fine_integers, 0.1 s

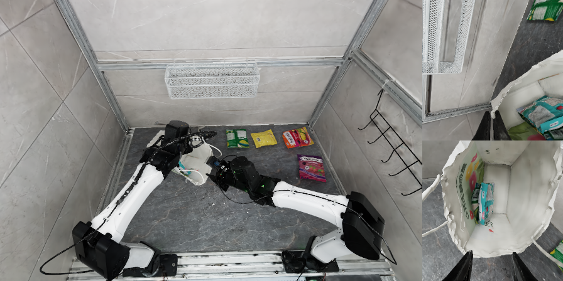R 294 63 225, 58 69 -43, 81 -52 25, 44. L 400 173 330, 87 -5 -50, -48 -32 -81, 3. Camera -112 70 903, 64 -1 -77, -2 -100 -1
29372,6349,22494,-20233,-13250,-14639,4391,40017,17280,32958,-18680,13830,-11299,279

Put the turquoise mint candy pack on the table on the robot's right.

30664,8743,21004,-19786,-13414,-13901,4362,39994,17292,32949,-18678,13828,-11304,0
